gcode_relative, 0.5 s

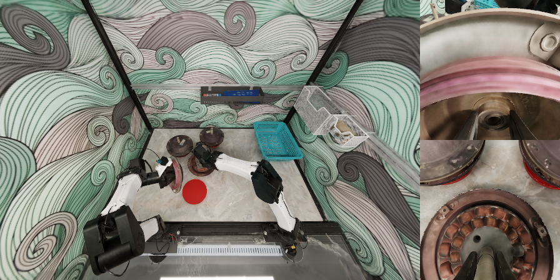R 378 111 83, 55 23 -80, 39 -92 -1, 19. L 247 241 163, 41 -81 -43, -84 -52 18, 37. Camera -55 60 795, 65 0 -76, 0 -100 0

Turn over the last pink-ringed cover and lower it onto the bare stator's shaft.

T1 G91 G1 X0.0 Y0.0 Z-2.3 A0.0 B0.0 C0.0 S0.0
T2 G91 G1 X0.0 Y0.0 Z0.0 A0.0 B0.0 C0.0 S0.0
